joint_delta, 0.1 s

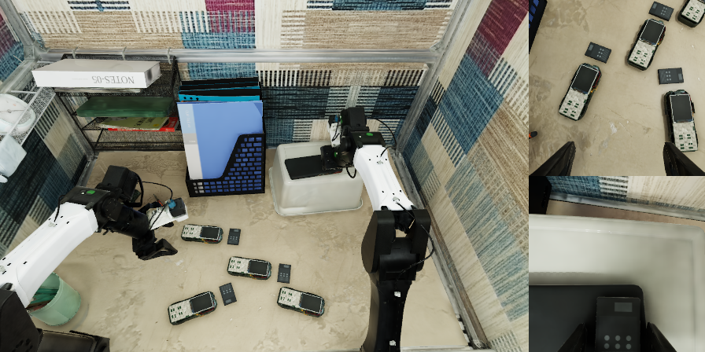R joints 6 126 120 -49 -5 -6, 560 -236 175, 56 13 -82, 23 -97 0, 50. L joints -7 79 63 -56 30 59, 277 184 163, 18 -53 -83, -94 -34 1, 74. Camera -101 -67 879, 64 3 -77, 6 -100 1

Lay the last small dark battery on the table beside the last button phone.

R500500500499500500498 L500500500500500500501
